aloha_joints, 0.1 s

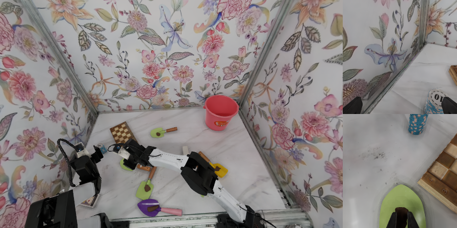R joints 59 140 113 -19 -9 -9, 310 251 60, 23 68 -70, 94 -33 0, 13. L joints 16 80 17 50 -19 1, 335 456 135, 80 56 -20, 56 -83 -8, 94. Camera -58 -13 822, 68 -1 -73, -5 -100 -3
[0.276, 1.393, 0.300, 0.872, -0.326, 0.012, 1.00, 1.029, 2.441, 1.979, -0.326, -0.156, -0.153, 0.14]

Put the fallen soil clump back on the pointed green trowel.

[0.276, 1.395, 0.300, 0.875, -0.326, 0.012, 1.00, 1.030, 2.471, 1.942, -0.257, -0.153, -0.142, 0.09]
